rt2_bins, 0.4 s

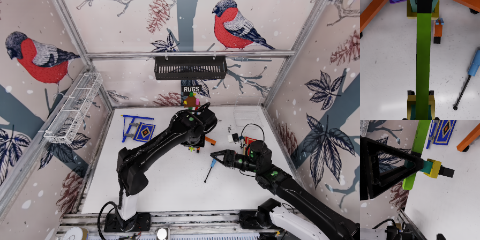R 214 -86 229, 41 87 -28, 25 -40 -88, 26. L 287 5 220, 32 -4 -95, -16 -99 -1, 17. Camera -126 65 876, 65 -1 -76, -2 -100 -1

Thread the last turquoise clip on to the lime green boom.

0 128 128 128 128 128 128 182 129 132 129 128 128 120 255
